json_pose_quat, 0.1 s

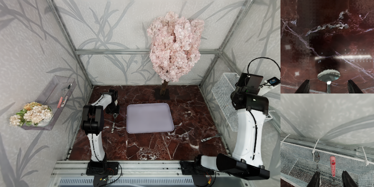R 261 -518 430, 32 -86 -40, -95 -31 -10, 32. L 388 278 31, 1 0 -100, -2 -100 0, 57. Camera -101 56 890, 64 0 -77, 0 -100 -1
{"right": {"position": [0.261, -0.518, 0.430], "rotation": [0.289, 0.661, -0.513, 0.466], "gripper": 0.032}, "left": {"position": [0.388, 0.278, 0.031], "rotation": [0.000, -1.000, 0.011, -0.003], "gripper": 0.057}}

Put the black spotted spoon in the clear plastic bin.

{"right": {"position": [0.257, -0.510, 0.429], "rotation": [0.294, 0.665, -0.513, 0.456]}, "left": {"position": [0.384, 0.278, 0.011], "rotation": [-0.001, -1.000, 0.010, 0.011], "gripper": 0.058}}
